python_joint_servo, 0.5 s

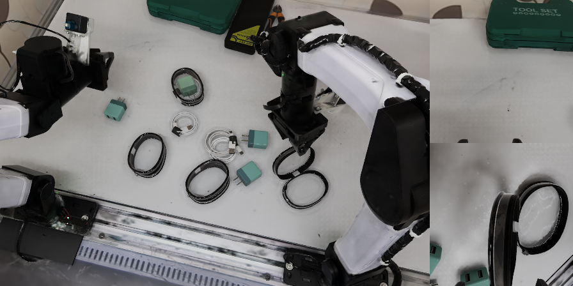R joints 30 104 80 -83 3 80, 226 -173 102, -20 -18 -96, -72 -63 27, 46. L joints -5 66 19 22 0 0, 339 274 120, 90 -8 -42, -8 -100 1, 27. Camera -85 -81 698, 42 10 -90, 22 -98 0
right.servo_j([0.530, 1.811, 1.395, -1.444, 0.049, 1.397])
right.gripper.move(0.046)
left.servo_j([-0.081, 1.159, 0.323, 0.382, 0.000, 0.003])
left.gripper.move(0.027)

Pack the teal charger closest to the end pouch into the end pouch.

right.servo_j([0.600, 1.817, 1.467, -1.542, 0.073, 1.186])
left.gripper.move(0.028)
